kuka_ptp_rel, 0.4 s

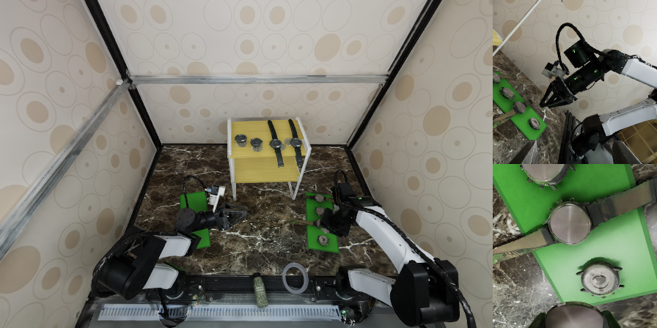R joints 6 67 44 -58 -4 37, 200 -273 92, 12 10 -99, -51 -85 -14, 39. L joints -25 78 10 83 54 -58, 203 61 228, 18 -97 15, -69 -2 72, 55. Camera -119 53 876, 64 0 -77, 0 -100 1

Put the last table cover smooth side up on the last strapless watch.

R: PTP_REL {A1 1.59, A2 3.15, A3 -0.67, A4 1.13, A5 1.91, A6 0.20}
R: GRIP(35.1)
L: PTP_REL {A1 0.55, A2 -0.18, A3 -0.25, A4 0.31, A5 0.57, A6 -0.26}
L: GRIP(56.1)
